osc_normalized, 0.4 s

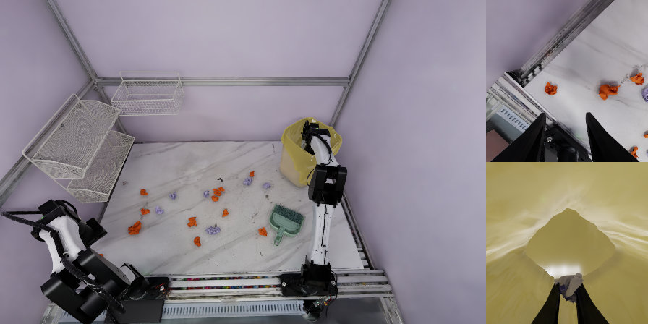R 506 -373 78, 14 1 -99, -12 -99 -2, 19. L 141 470 120, 13 15 -98, 74 -67 0, 52. Camera -130 -48 897, 63 -3 -78, -3 -100 2

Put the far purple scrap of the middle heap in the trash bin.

[-0.008, 0.003, -0.062, -0.002, 0.025, -0.004, 0.66, 0.000, 0.000, 0.000, 0.000, 0.000, 0.000, -0.12]
